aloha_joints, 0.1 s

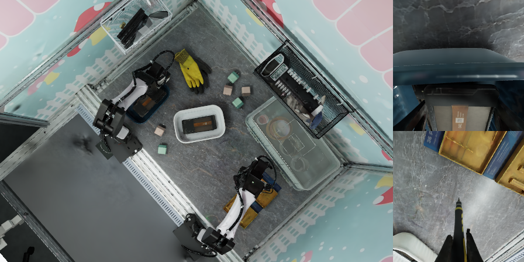R joints 19 105 96 -80 0 75, 324 -196 154, -1 0 -100, -84 -55 1, 15. L joints 19 94 55 -53 4 12, 251 380 39, 0 -9 -100, 15 -98 9, 73. Camera 247 42 1517, 3 4 -100, 78 -62 0
[0.334, 1.638, 0.966, -0.919, 0.076, 0.207, 0.76, 0.330, 1.839, 1.668, -1.404, -0.006, 1.302, 0.16]

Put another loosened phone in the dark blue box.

[0.341, 1.617, 0.986, -0.937, -0.005, 0.186, 0.33, 0.330, 1.839, 1.668, -1.404, -0.006, 1.302, 0.00]
